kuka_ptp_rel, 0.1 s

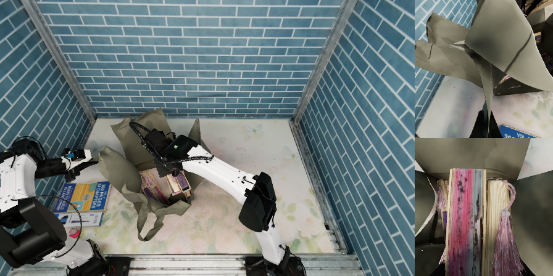R joints 57 117 117 -65 15 26, 302 72 201, 44 21 -88, 45 -90 1, 54. L joints 35 85 75 -77 60 115, 292 331 239, 51 -70 -50, -85 -32 -42, 5. Camera -132 -58 880, 64 -1 -77, -1 -100 1

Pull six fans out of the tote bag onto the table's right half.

R: PTP_REL {A1 -0.17, A2 -0.58, A3 1.41, A4 -1.40, A5 0.64, A6 0.13}
R: GRIP(14.2)
L: GRIP(3.1)
